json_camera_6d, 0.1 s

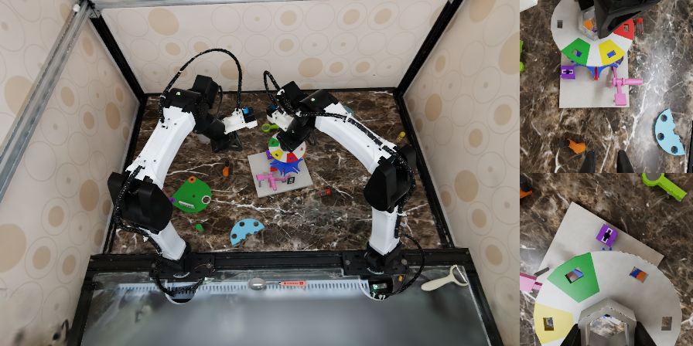R 92 -97 889, -17 27 95, 72 -63 31, 41. L -65 -82 819, 56 34 75, 21 82 -53, 17. Camera 923, -2 -47 -88
{"right": {"position": [0.092, -0.097, 0.889], "rotation": [-0.677, -0.731, 0.082, 0.715, -0.628, 0.306], "gripper": 0.041}, "left": {"position": [-0.065, -0.082, 0.819], "rotation": [0.797, -0.463, -0.388, 0.215, 0.817, -0.535], "gripper": 0.017}}

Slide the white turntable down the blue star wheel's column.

{"right": {"position": [0.094, -0.091, 0.892], "rotation": [-0.681, -0.723, 0.112, 0.715, -0.626, 0.311], "gripper": 0.000}, "left": {"position": [-0.065, -0.082, 0.819], "rotation": [0.797, -0.463, -0.388, 0.214, 0.817, -0.535], "gripper": 0.018}}
